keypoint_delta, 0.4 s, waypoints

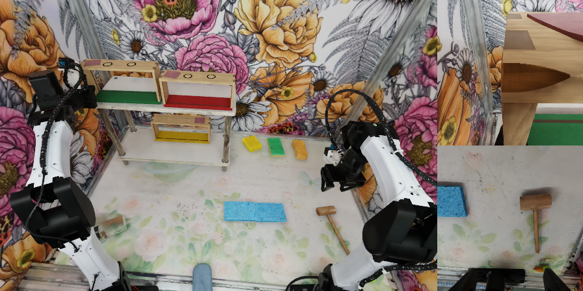R 402 594 389, 0 100 -2, 100 0 2, 62. L -418 401 640, 3 21 98, 100 -1 -2, 7. Camera 790, 3 72 69, 100 -4 0

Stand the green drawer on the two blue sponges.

R500500500495500500504500500 L500461480493498500507498500
